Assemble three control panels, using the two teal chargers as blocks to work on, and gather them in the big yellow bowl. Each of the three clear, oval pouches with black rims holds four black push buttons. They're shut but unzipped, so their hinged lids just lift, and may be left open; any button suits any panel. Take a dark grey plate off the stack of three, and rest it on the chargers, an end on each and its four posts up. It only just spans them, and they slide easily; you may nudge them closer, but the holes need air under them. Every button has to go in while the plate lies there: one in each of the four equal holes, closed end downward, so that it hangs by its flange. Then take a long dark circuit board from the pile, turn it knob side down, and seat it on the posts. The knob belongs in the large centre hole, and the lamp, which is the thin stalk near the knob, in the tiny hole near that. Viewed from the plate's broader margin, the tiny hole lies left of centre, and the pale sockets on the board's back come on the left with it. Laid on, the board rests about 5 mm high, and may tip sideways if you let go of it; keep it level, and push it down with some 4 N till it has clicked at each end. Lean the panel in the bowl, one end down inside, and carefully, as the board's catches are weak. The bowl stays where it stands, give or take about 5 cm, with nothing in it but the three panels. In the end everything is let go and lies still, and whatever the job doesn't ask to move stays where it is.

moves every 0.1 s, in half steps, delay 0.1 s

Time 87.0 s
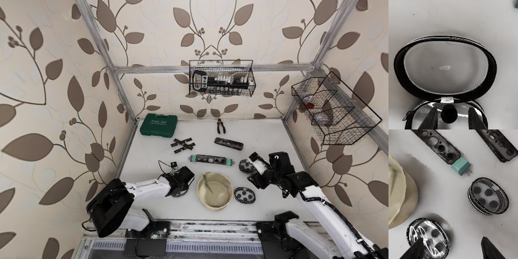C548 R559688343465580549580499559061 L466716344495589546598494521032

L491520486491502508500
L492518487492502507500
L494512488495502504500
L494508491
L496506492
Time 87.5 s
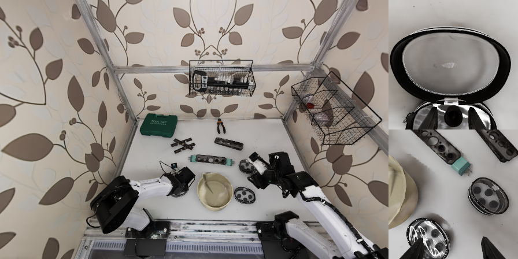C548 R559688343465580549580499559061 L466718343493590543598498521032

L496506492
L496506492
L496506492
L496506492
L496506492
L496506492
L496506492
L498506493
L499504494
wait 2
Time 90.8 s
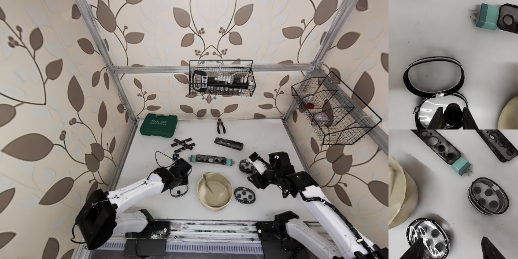C548 R559688343465580549580499559061 L470701347506588548600492502019

L551482545503562502500
L558478553508564499500
L560478557511564496500
L562478561512564494500
L562478561512564494500
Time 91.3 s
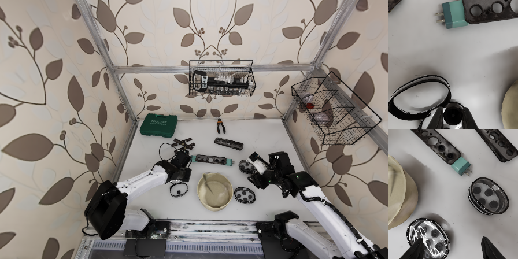C548 R559688343465580549580499559061 L476702353517591539594496467019

L564478562513564492500
L565478560513564492500
L563478559513564492500
L562480558513564492500
L559480558513564492500
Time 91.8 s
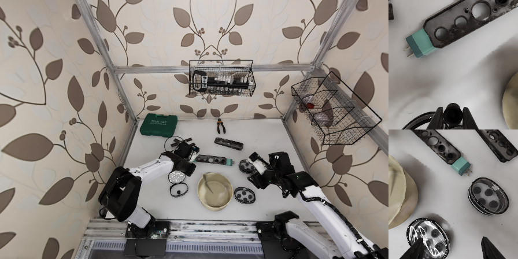C548 R559688343465580549580499559061 L485704362530591529575497434019

L556482556510562493500
L555482553510562493500
L553486546509562494500
L551488542506564495500
L548490540505564496500
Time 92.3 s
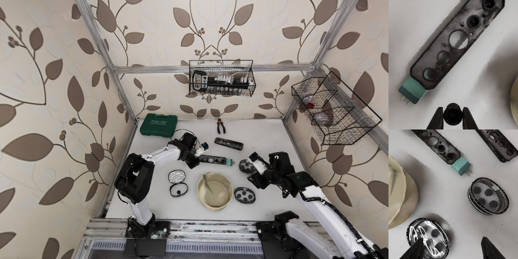C548 R559688343465580549580499559061 L493704371538590520550498413019

L546490542504562495500
L544494538504562495500
L541498532504558495500
L529498521502546494500
L519504511501532496500
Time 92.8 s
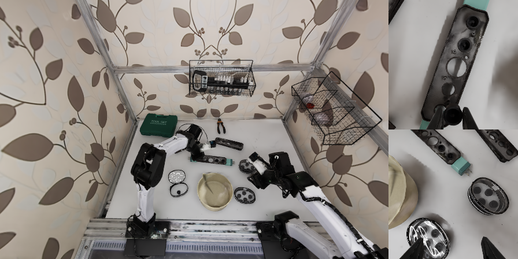C548 R559688343465580549580499559061 L502705380542591507517500401019

L512508507499522494500
L513510509500516493500
L513508512500514493500
L514506515502510491500
L516502519502510491500
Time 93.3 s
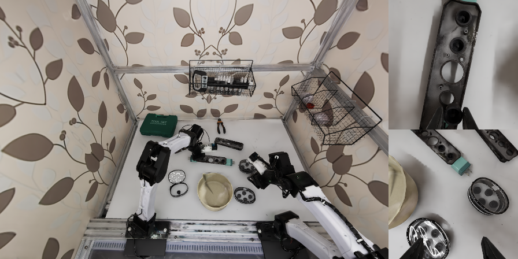C548 R559688343465580549580499559061 L503710380541591501505499400019

L516502519502508491500
L516500519503508490500
L512496514502506491500
L511492513503504490500
L511490513503502490500
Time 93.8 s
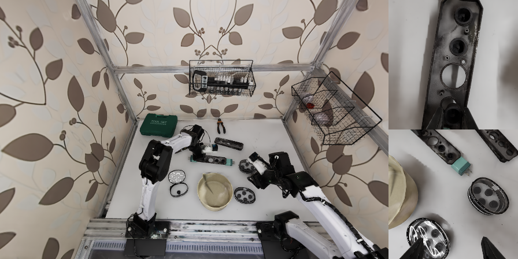C548 R559688343465580549580499559061 L504712381541591499501499400019

L511490513503502490500
L511490513502502491500
L511490513502502491500
L509490512502502491500
L507492510502502494500
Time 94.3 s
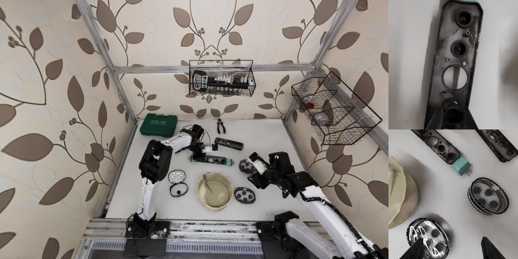C548 R559688343465580549580499559061 L504711382542591499500499400019

L505496506
L505498504
hold
hold
hold
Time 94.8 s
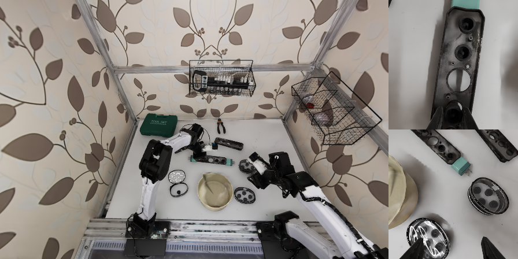C548 R559688343465580549580499559061 L505711383545590499499500400019

L498504499499498502500
L497510498498498503500
L497510498
L497510498
L497508498
L497506498
L497506498
L495506496
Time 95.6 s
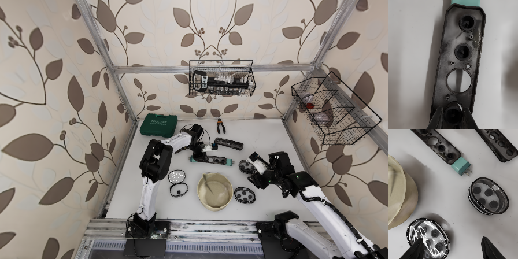C548 R559688343465580549580499559061 L505712383544590499499499400020

L495506496
L496506495
L496506495
L496506495
L496506495
L495506496
L497504498
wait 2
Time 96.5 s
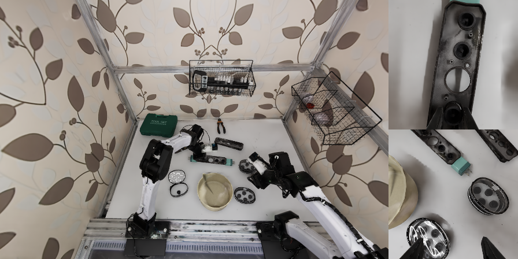C548 R559688343465580549580499559061 L505713382544590499500499400020

hold
hold
hold
L500498500500502500515
L500498500500502500515
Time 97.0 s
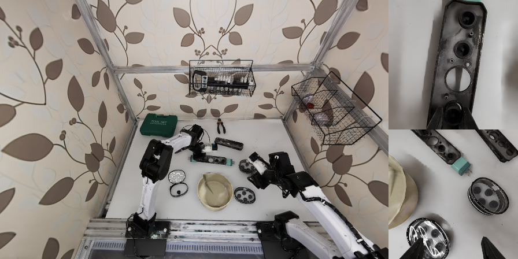C548 R559688343465580549580499559061 L504713383543590499500499400022

L500498500500502500509
hold
hold
hold
L500470497502498497500
L500442497506494495500
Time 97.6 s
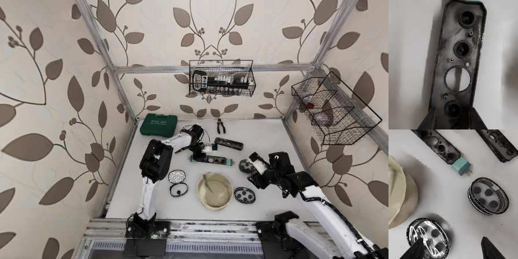C548 R559688343465580549580499559061 L504713382543590499500498400033

L489428484506480495500
L481414471505466496500
L470426463502454497500
L471446466501446496500
L469472465500444497500
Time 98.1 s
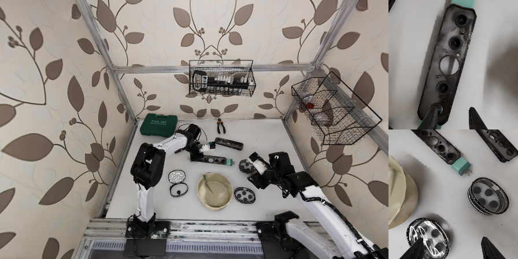C548 R559688343465580549580499559061 L500704377543590505515498401033

L469486465498442499500
L470484470500440497500
L472480474502440497500
L471478476504440495500
L469480475504440495500
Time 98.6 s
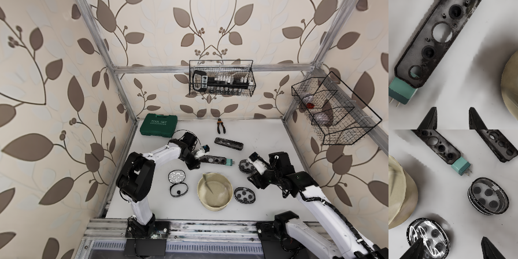C548 R559688343465580549580499559061 L491704365536592514549493413033

L469482472504440495500
L469482472502438497500
L467484471502438497500
L464486471502438497500
L461488469502438497500
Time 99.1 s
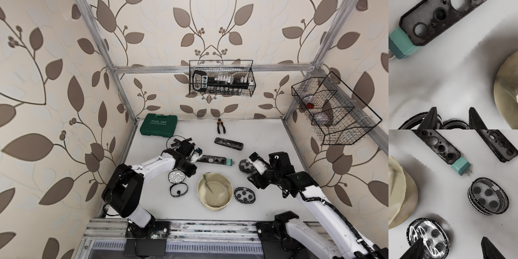C548 R559688343465580549580499559061 L484704357530593521573492433033

L461488469501438498500
L461490466501438498500
L457492464500438500500
L452500460497438500500
L452504460497436500500
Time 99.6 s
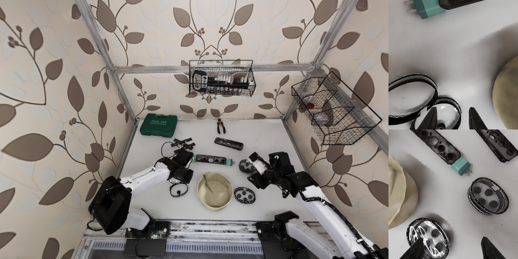C548 R559688343465580549580499559061 L478704348521594527592491461033

L452516460499438502500
L456524462499442502500
L463522473502452501500
L472520484503462502500
L479516492504472501500
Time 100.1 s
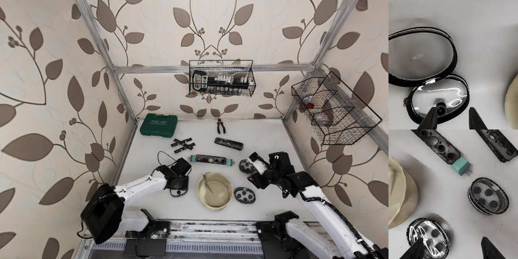C548 R559688343465580549580499559061 L471709339510596528599492493033

L484516495506478499500
L486514499507482500500
L490510503508486499500
L494508505508488499500
L493508502508488499500
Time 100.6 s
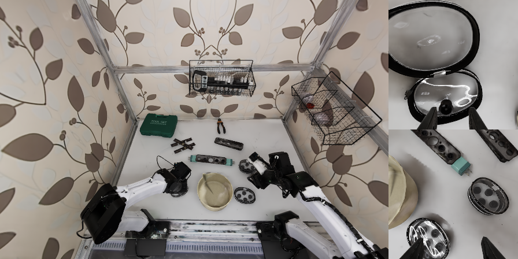C548 R559688343465580549580499559061 L468713337507596527600492502033

L492510501507490500500
L493508502507490500500
L495502506509492502500
L497498508509494502500
L497498508509496502500
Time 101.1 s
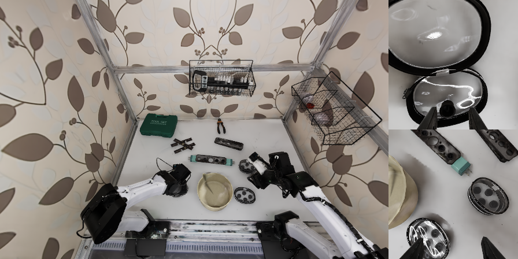C548 R559688343465580549580499559061 L468715336506596527600492505033

L494498508506496502500
L492498507506496502500
L494498505506498502500
L495498504
L500496503
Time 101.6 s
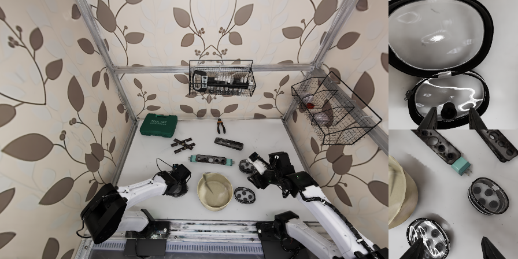C548 R559688343465580549580499559061 L467715336505596529600493506033

L502496504
L503496502
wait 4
L498508496496500502500
L495514494494500505500
L494514491494500505500
L493518490490500507500
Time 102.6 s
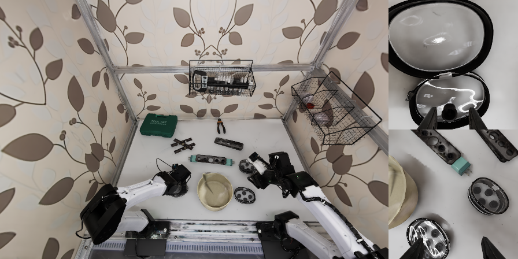C548 R559688343465580549580499559061 L467715337504595530600493507033

L493520490490500507500
L489524487488500509500
L491522488488500509500
L493516490491500506500
L494512491494500505500
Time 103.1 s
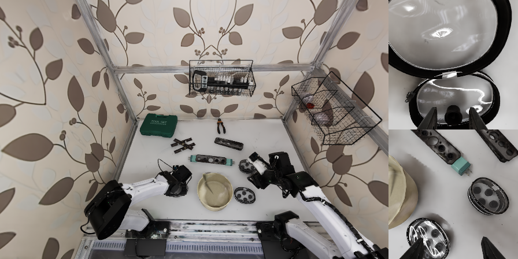C548 R559688343465580549580499559061 L466718336501596526600497507033

L496508492495500504500
L496508492495500504500
L496508492495500504500
L496508492495500504500
L496506495
L498502496
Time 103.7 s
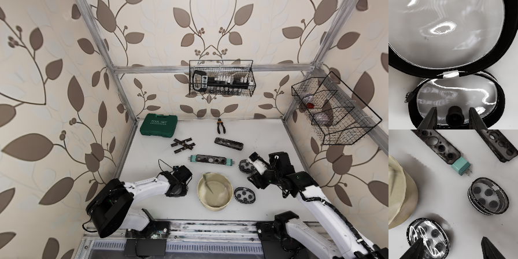C548 R559688343465580549580499559061 L465719335499597525600499507033

hold
hold
hold
hold
L503498502
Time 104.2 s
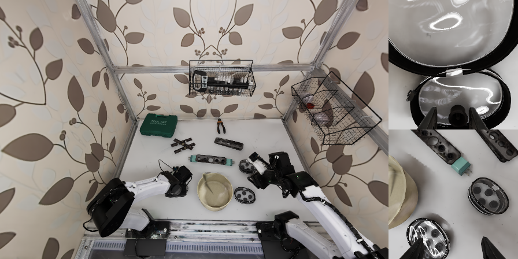C548 R559688343465580549580499559061 L465719335498597524600500507033

L503498502
L503498502
L503498502
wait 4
L500500500500500500495
L500500500500500500495
L500500500500500500494
L500500500500500500494
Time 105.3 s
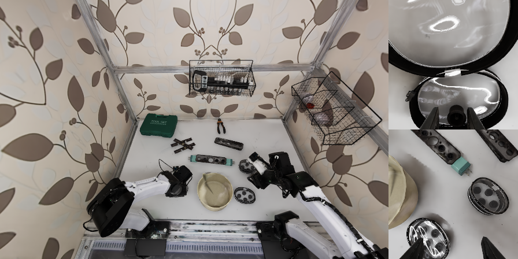C548 R559688343465580549580499559061 L465719335499597524600500507028

L500500500500500500494
L500500500500500500494
L500500500500500500494
L500500500500500500494
L500500500500500500494
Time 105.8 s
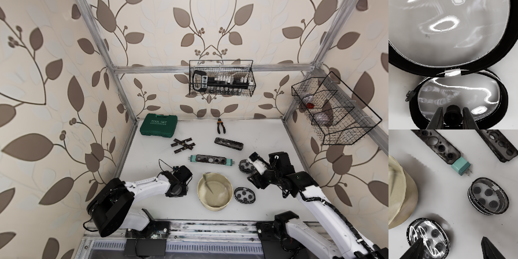C548 R559688343465580549580499559061 L465719335499597524600500507020

L500500500500500500495
L500500500500500500495
L507484508508500493507
L513468512512500487500
L523436527517508483500
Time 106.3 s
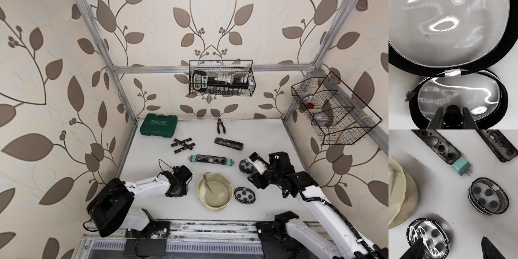C548 R559688343465580549580499559061 L465718335499597524600499507019

L529412539521518481500
L532414548516532489500
L527428547508544499500
L522458544501552506500
L523480539498558509500
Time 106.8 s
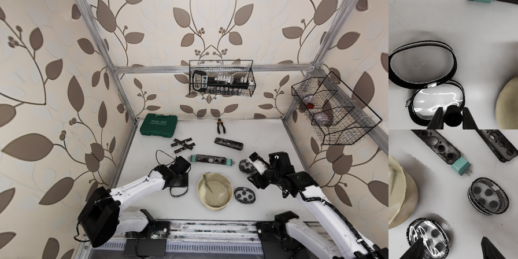C548 R559688343465580549580499559061 L472703344513593534599489493019

L524496538498560509500
L526498539501562508500
L530496544504562505500
L532492548505560504500
L532492551505560504500
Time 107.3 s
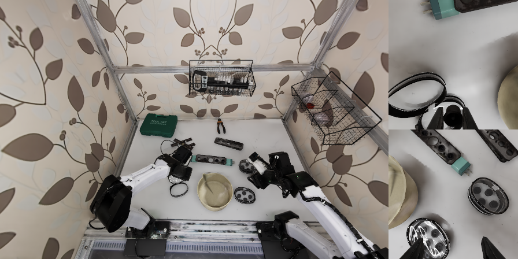C548 R559688343465580549580499559061 L477702352518595527592494461019

L533494549505560504500
L532496548505560504500
L530496544505560504500
L528496543503560502500
L528496543502560504500
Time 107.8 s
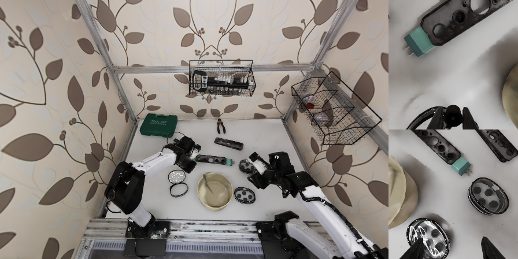C548 R559688343465580549580499559061 L483701362523595521574497432019

L526498542502560504500
L526500539499560504500
L524500538499560504500
L523502537499560504500
L521502535499560504500
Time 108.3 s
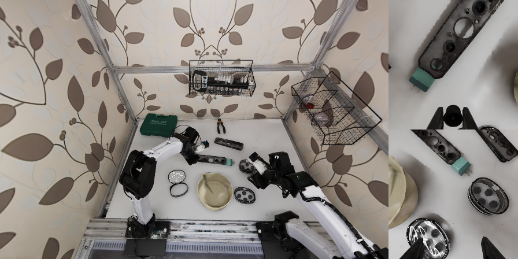C548 R559688343465580549580499559061 L489701373526596514546500411019

L521504533498560503500
L522512534498558503500
L519520531498554503500
L513520519496542502500
L505526506494530501500
